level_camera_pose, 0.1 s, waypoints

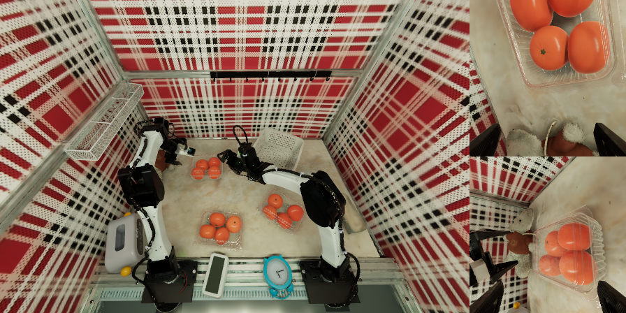R -52 645 503, -70 45 55, 55 84 1, 94. L -278 652 545, 26 93 28, -22 33 -92, 94. Camera 796, 0 77 64, 100 0 0
R487661376430545555555584501094 L430663386526593528478533408094

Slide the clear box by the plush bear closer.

R486661376429544556554584502094 L431664385528593526479532408094
